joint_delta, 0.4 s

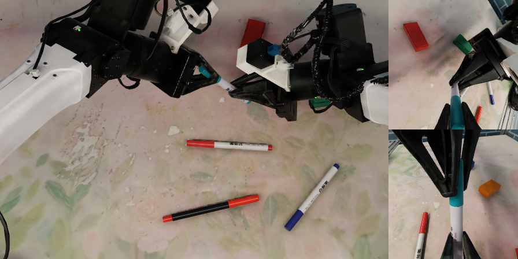R joints 18 108 56 0 -57 -44, 339 -47 80, 7 90 -43, 100 -9 -3, 11. L joints -29 105 77 -29 35 -3, 342 1 128, 10 -72 -69, -64 -58 51, 13. Camera 4 -1 855, 33 3 -94, 0 -100 -3

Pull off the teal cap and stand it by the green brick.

R491502498441560513489 L516478523496509509487
